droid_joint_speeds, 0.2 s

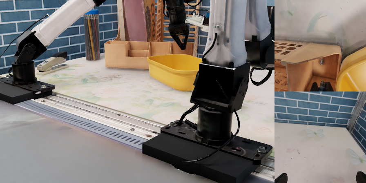R joints -2 88 13 65 4 -8, 367 -331 123, 98 -11 -19, -8 -99 15, 94. L joints -26 144 139 -69 -5 37, 499 73 94, 29 -6 -96, -85 -47 -23, 8. Camera -539 -562 296, 74 60 -30, 63 -78 0

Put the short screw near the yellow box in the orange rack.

[0.00, 0.00, 0.00, 0.00, 0.00, 0.00, 0.00, 0.03, 0.14, 0.02, 0.11, 0.00, 0.03, 1.00]
